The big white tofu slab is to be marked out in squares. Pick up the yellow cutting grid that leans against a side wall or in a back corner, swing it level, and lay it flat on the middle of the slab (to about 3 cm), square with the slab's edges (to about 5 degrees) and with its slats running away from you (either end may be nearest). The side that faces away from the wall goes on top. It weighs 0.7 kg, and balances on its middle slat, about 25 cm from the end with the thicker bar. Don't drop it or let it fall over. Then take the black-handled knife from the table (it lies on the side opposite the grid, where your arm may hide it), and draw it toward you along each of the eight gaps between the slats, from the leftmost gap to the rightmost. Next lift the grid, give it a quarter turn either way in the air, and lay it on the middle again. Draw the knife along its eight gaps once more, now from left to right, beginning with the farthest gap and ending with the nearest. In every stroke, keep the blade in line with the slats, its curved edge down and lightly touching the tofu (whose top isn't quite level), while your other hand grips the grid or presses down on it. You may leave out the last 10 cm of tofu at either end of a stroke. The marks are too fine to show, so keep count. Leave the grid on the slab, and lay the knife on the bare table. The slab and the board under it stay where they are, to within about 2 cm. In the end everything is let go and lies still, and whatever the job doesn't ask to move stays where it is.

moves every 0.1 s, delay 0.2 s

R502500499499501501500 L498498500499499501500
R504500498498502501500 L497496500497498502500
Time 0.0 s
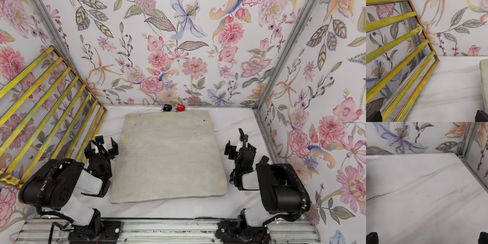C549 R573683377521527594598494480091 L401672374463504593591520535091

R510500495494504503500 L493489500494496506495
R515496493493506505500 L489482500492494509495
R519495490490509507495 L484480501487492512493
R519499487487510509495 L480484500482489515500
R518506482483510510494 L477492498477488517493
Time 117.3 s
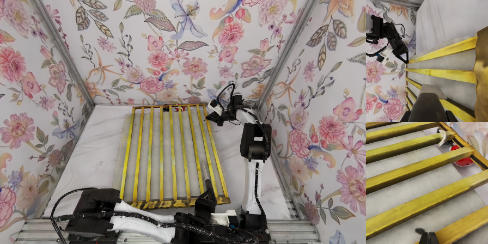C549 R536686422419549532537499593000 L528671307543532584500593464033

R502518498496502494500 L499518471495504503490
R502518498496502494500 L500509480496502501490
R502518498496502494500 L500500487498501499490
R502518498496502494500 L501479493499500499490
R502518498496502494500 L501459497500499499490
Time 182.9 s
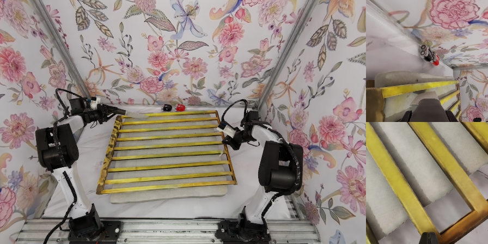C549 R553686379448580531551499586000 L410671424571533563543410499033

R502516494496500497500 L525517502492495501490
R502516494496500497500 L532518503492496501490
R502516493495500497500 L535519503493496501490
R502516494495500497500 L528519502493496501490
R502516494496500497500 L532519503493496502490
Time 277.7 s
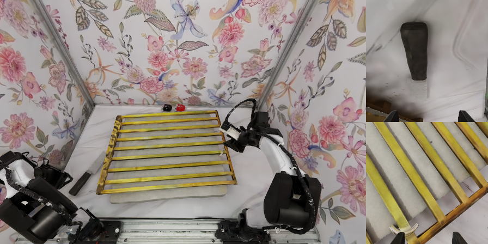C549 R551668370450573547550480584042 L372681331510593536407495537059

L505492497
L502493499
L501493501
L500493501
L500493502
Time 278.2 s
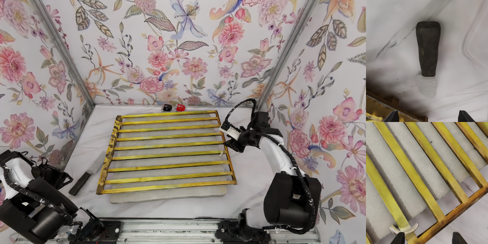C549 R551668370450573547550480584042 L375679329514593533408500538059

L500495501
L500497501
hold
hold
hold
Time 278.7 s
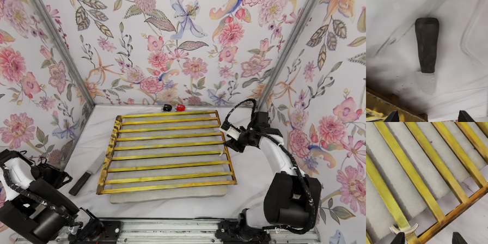C549 R551668370450573547550480584042 L375677329513593535408499538059

hold
hold
hold
hold
hold
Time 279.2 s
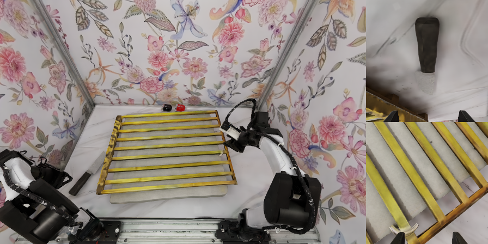C549 R551668370450573547550480584042 L375677329513593535408499538059

hold
hold
hold
hold
hold
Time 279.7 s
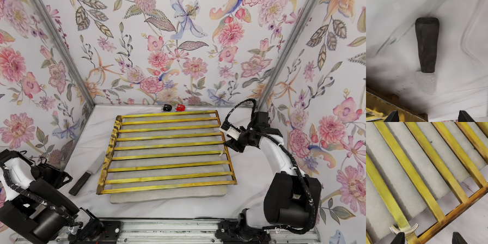C549 R551668370450573547550480584042 L375677329513593535408499538059

done
